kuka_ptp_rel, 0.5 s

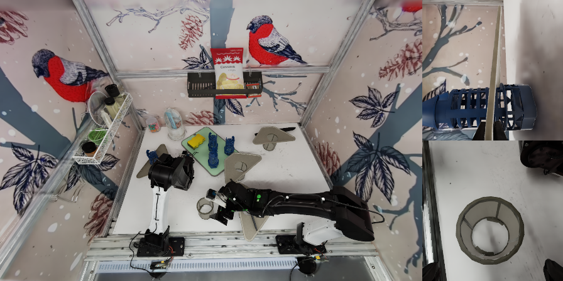R joints 68 83 47 -8 -4 -5, 137 64 113, 19 68 -71, 96 -27 0, 89. L joints -16 129 45 70 -74 75, 419 349 55, 53 84 -8, -4 -7 -100, 4. Camera -131 70 880, 65 1 -76, -1 -100 -2

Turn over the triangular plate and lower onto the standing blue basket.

L: PTP_REL {A1 0.00, A2 0.10, A3 0.04, A4 0.05, A5 0.00, A6 -0.02}
L: GRIP(0.0)
